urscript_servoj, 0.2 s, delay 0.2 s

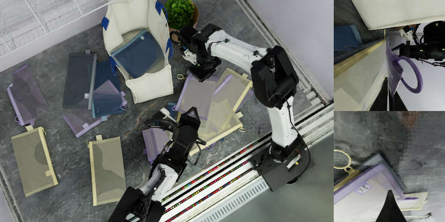R joints 12 124 94 -69 1 -1, 369 -232 32, -14 -6 -99, 21 -98 3, 0. L joints -61 108 48 35 -11 -93, 266 -112 91, 58 -69 -43, 27 -33 90, 3. Camera 102 87 1010, 22 -13 -97, -51 -86 0
servoj([0.2092, 2.1630, 1.6466, -1.2055, 0.0226, -0.0167]) # right
rq_move(255) # right
servoj([-1.0614, 1.8769, 0.8332, 0.6165, -0.1874, -1.6262]) # left
rq_move(247) # left

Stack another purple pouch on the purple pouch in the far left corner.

servoj([0.0563, 2.0220, 1.8840, -1.5775, 0.0250, -0.1845]) # right
servoj([-1.0718, 1.8403, 0.7329, 0.9581, -0.2147, -1.5774]) # left
rq_move(255) # left
